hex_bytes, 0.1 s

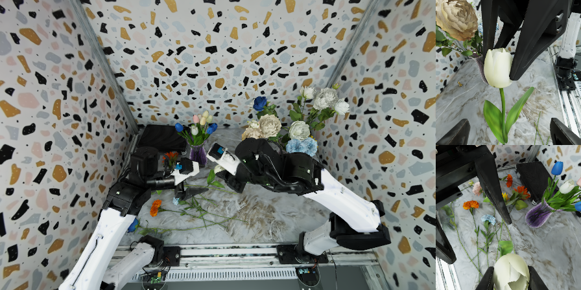R 17 483 302, -63 63 45, 44 -19 88, 30. L -44 515 293, 93 29 23, 17 20 -96, 73. Camera 881, 1 76 64, 100 -1 0

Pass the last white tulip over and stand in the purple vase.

800800800800800800BA97F77FE8568008008004CF
